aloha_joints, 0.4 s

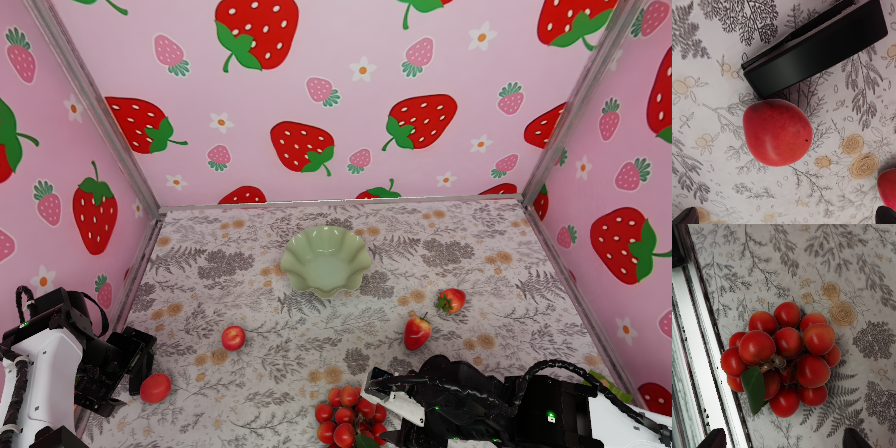R joints 69 58 47 -40 -1 -1, 101 -43 176, 22 59 -78, 93 -36 0, 62. L joints 33 78 58 -65 6 -34, 204 418 119, 13 -5 -99, 92 -38 14, 91. Camera -48 43 804, 67 -2 -75, -4 -100 -2
[0.576, 1.354, 1.007, -1.140, 0.101, -0.602, 0.95, 1.198, 1.004, 0.817, -0.702, -0.010, -0.010, 0.64]

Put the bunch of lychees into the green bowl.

[0.581, 1.336, 1.065, -1.242, 0.102, -0.597, 0.95, 1.198, 1.004, 0.817, -0.702, -0.010, -0.010, 0.64]
